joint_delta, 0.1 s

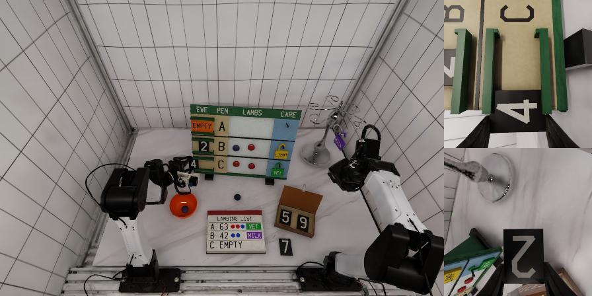R joints -16 75 62 -47 -8 47, 316 -371 174, 49 0 -87, -76 -49 -43, 43. L joints 0 112 38 56 38 91, 442 205 86, 75 -61 -26, -32 1 -95, 59. Camera -142 57 885, 65 0 -76, 0 -100 -1

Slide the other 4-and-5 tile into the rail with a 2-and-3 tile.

R500500500500500500489 L543502508480546521492
